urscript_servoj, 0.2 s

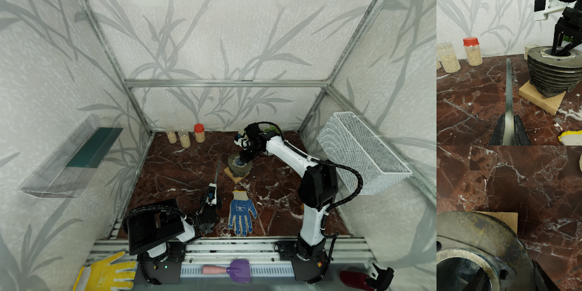R joints 26 116 102 -56 -6 -14, 418 -89 130, 25 23 -94, 65 -76 -2, 43. L joints -65 98 14 75 -58 -7, 248 79 119, 98 -17 -11, -17 -99 -1, 8. Camera -50 61 798, 64 0 -77, -1 -100 0
servoj([0.4517, 2.0318, 1.7757, -0.9777, -0.1050, -0.2478]) # right
rq_move(139) # right
servoj([-1.1393, 1.7136, 0.2372, 1.3117, -1.0045, -0.1205]) # left
rq_move(234) # left

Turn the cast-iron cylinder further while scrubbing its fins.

servoj([0.4813, 2.0323, 1.7480, -0.9746, -0.0448, -0.1064]) # right
rq_move(255) # right
rq_move(255) # left
